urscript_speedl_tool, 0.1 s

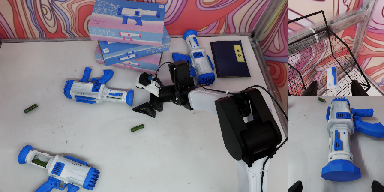R -10 746 410, -89 45 11, 13 3 99, 92. L -506 416 484, -77 40 49, 54 1 84, 48. Camera 795, 1 87 49, 100 -2 0

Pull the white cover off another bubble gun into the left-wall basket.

speedl(in_tool([-0.002, 0.001, 0.045, 0.00, 0.00, 0.00]), a=5) # right
rq_move(1) # right
speedl(in_tool([-0.087, 0.043, -0.100, 0.02, -0.16, -0.22]), a=5) # left
rq_move(123) # left
